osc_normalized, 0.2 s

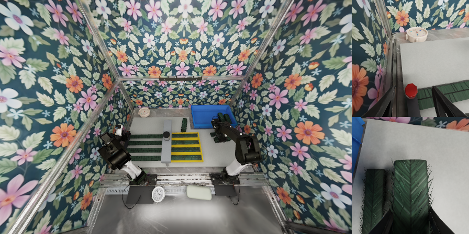R 293 -355 78, 5 -50 -86, -99 -14 2, 38. L 357 509 109, 89 -17 -43, -17 -98 2, 58. Camera -119 63 898, 63 0 -77, -1 -100 0

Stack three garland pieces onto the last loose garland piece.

[0.003, -0.003, 0.002, -0.005, -0.002, 0.001, 0.47, 0.000, 0.000, 0.000, 0.000, 0.000, 0.000, -0.27]
